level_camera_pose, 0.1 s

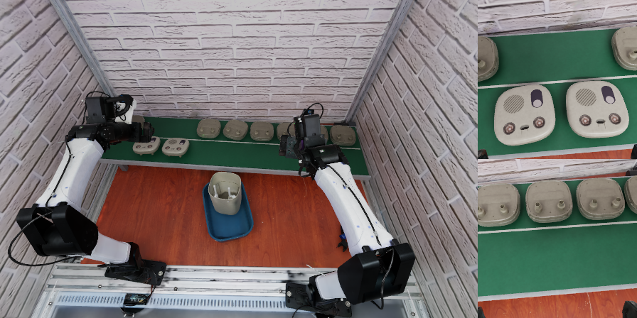R 190 590 490, 11 67 74, 99 0 -14, 91. L -371 592 574, 11 67 73, 99 0 -15, 92. Camera 877, -2 80 59, 100 2 0
R547647373511567574599500486091 L407648393511567573599500485092

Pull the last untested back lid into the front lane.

R547647373511567574599500486092 L407647394511567573599500485093
